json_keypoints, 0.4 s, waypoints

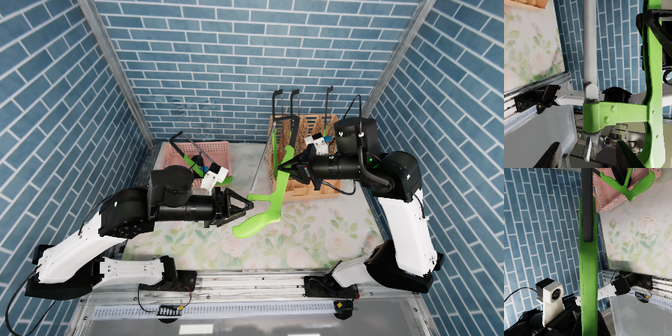R 190 -58 466, 32 80 -51, -15 -50 -86, 8. L 90 35 425, 21 -91 -35, -8 -37 92, 46. Camera -148 34 882, 63 -2 -78, 3 -100 5
{"right": {"points": [151.8, -153.7, 527.8, 192.0, -51.2, 478.0, 187.9, -65.0, 454.2]}, "left": {"points": [65.0, 144.8, 467.5, 87.9, 23.1, 455.7, 93.1, 47.7, 395.0]}}

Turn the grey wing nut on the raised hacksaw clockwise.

{"right": {"points": [152.9, -151.4, 523.4, 190.7, -50.7, 469.3, 187.6, -60.7, 452.3]}, "left": {"points": [59.7, 165.0, 476.5, 82.2, 40.7, 471.2, 88.6, 70.8, 397.3]}}
